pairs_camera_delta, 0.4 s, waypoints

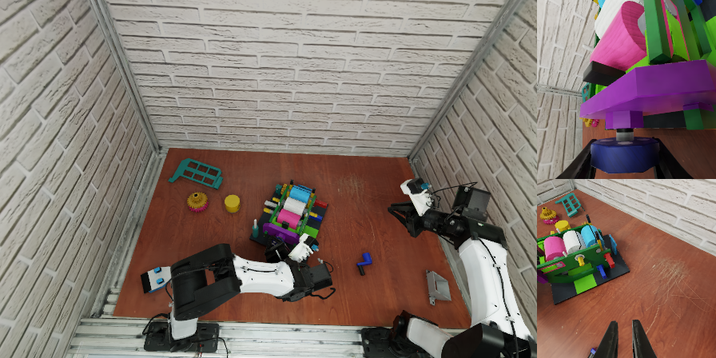R 361 86 777, -54 -19 82, 78 -48 40, 15. L 25 206 850, -23 -45 86, 50 71 50, 47. Camera 905, 4 -61 -79

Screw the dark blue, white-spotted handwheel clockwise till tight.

R: position x=+0 y=+0 z=+0 rotation rx=+0.1 ry=+0.0 rz=+0.0 grip=-1 | L: position x=+4 y=-3 z=+0 rotation rx=-2.2 ry=+4.6 rz=-3.6 grip=-11
